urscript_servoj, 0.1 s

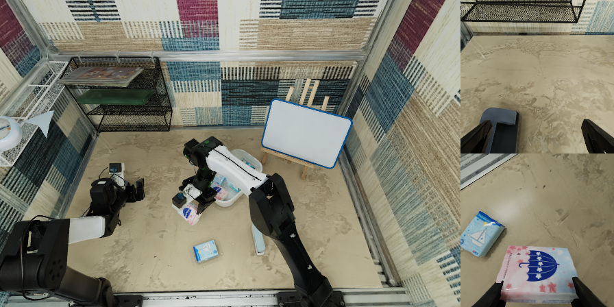R joints 42 134 125 -83 -33 -101, 275 63 118, -40 40 -83, 63 77 7, 63. L joints 1 87 26 36 1 1, 399 310 91, 89 0 -45, -1 -100 -1, 93. Camera -107 -63 886, 62 -1 -78, -2 -100 -1
servoj([0.7289, 2.3347, 2.1806, -1.4410, -0.5844, -1.7667]) # right
rq_move(82) # right
servoj([0.0218, 1.5266, 0.4579, 0.6298, 0.0260, 0.0247]) # left
rq_move(1) # left

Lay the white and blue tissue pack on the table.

servoj([0.8049, 2.4619, 2.1064, -1.2741, -1.0316, -1.7193]) # right
rq_move(194) # right
